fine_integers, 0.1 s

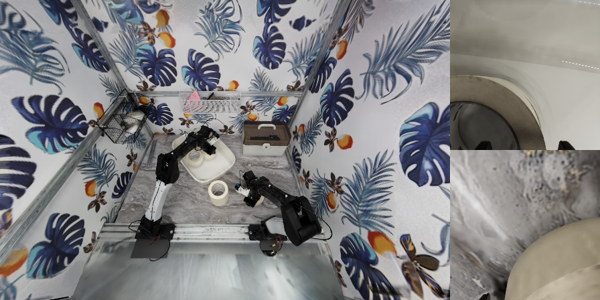R 165 -227 21, 2 4 -100, 81 -59 -1, 43. L 510 26 86, 32 -32 -89, -70 -72 0, 46. Camera -152 -79 891, 64 1 -77, 1 -100 0
16529,-22651,2103,-27764,-14070,-576,4337,50979,2590,8571,26806,-10922,6423,4577

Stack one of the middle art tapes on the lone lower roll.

16666,-22973,5014,-27859,-13861,-792,4426,51646,2037,6149,26872,-10972,6400,4644
